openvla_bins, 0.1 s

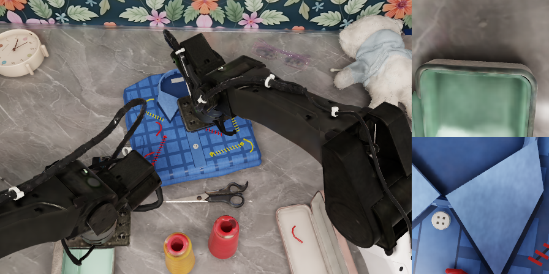R -11 -43 789, -18 13 98, 93 -30 21, 12. L -189 171 676, -22 36 91, 97 4 22, 7. Camera 702, 1 -52 -85

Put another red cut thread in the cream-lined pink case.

128 128 128 127 128 128 7 128 128 128 128 128 128 37
